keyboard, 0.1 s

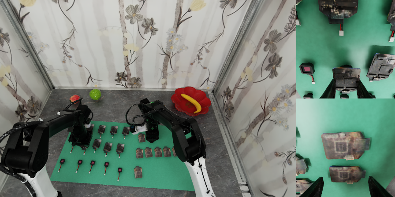R 49 847 483, 2 100 -1, -7 1 100, 70. L -302 838 416, -1 100 -4, 100 0 -3, 33. Camera 874, 3 74 67, 100 -4 0

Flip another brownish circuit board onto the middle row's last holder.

R> f1 x1 L> f2 s1 x11
